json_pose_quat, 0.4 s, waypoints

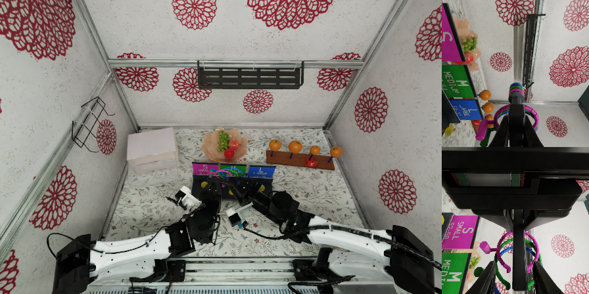R 222 29 275, 61 79 0, 0 0 100, 40. L 229 92 279, 99 -17 -1, 1 0 100, 14. Camera -115 75 894, 63 -1 -78, 0 -100 0
{"right": {"position": [0.222, 0.029, 0.275], "rotation": [0.226, 0.228, 0.671, 0.669], "gripper": 0.040}, "left": {"position": [0.229, 0.092, 0.279], "rotation": [0.539, 0.543, 0.457, 0.453], "gripper": 0.014}}

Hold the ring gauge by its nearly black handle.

{"right": {"position": [0.221, 0.030, 0.278], "rotation": [0.225, 0.225, 0.669, 0.672], "gripper": 0.000}, "left": {"position": [0.229, 0.093, 0.278], "rotation": [0.537, 0.544, 0.457, 0.454], "gripper": 0.000}}
